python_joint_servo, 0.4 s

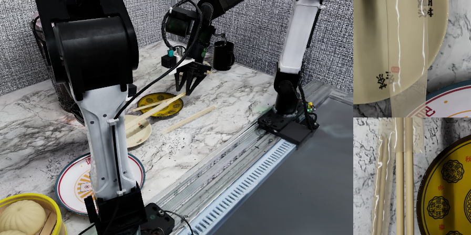R joints 29 88 57 -46 -22 -57, 235 -105 92, 1 41 -91, 100 -2 0, 34. L joints -21 87 54 -52 14 68, 232 173 74, 0 -25 -97, -100 0 0, 14. Camera -282 464 516, 57 -60 -57, -72 -69 0
right.servo_j([0.507, 1.541, 0.989, -0.801, -0.382, -1.002])
right.gripper.move(0.034)
left.servo_j([-0.370, 1.527, 0.948, -0.912, 0.241, 1.186])
left.gripper.move(0.014)

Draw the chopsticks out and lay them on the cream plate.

right.servo_j([0.513, 1.545, 0.953, -0.782, -0.360, -1.001])
left.gripper.move(0.008)
